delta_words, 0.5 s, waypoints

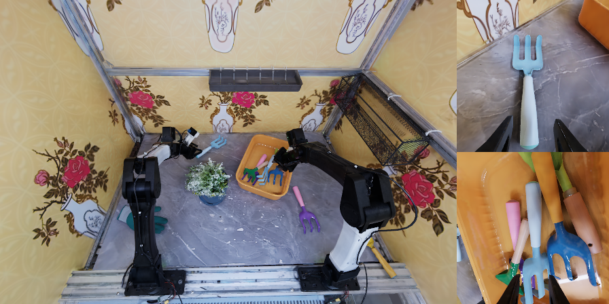R 232 696 513, -29 87 39, 72 47 -52, 29. L -161 733 632, 65 58 49, 66 -12 -74, 40. Camera 796, 0 77 64, 100 0 0

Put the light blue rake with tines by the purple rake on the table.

R left 20 down 73 away 34 ccw 3 close 1 L tipaway 0 open 1
